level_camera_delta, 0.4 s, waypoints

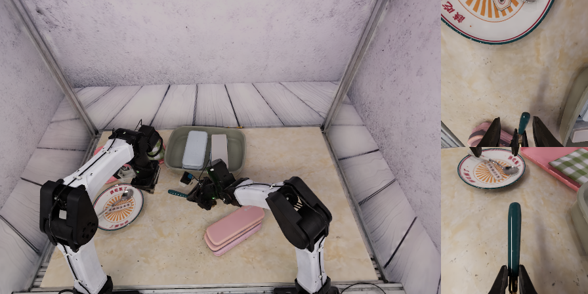R -119 805 444, -77 62 17, 23 2 97, 10. L -249 746 453, 6 100 -2, 13 1 99, 33. Camera 890, -1 76 65, 100 1 0

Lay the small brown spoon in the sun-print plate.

R483490493503490506490 L500500500500500500501
